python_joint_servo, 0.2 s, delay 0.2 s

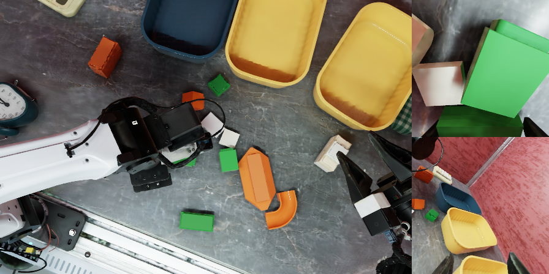R joints -4 81 18 66 -64 -40, 300 -176 195, 51 86 0, 61 -36 70, 50. L joints -43 92 50 -48 1 13, 183 131 20, -1 -1 -100, -83 -55 1, 78. Camera 154 22 743, 14 4 -99, 36 -93 2
right.servo_j([-0.075, 1.407, 0.314, 1.154, -1.117, -0.705])
right.gripper.move(0.050)
left.servo_j([-0.746, 1.606, 0.877, -0.835, 0.012, 0.229])
left.gripper.move(0.078)

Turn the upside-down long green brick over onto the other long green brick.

right.gripper.move(0.049)
left.servo_j([-0.747, 1.626, 0.910, -0.853, 0.005, 0.239])
left.gripper.move(0.079)
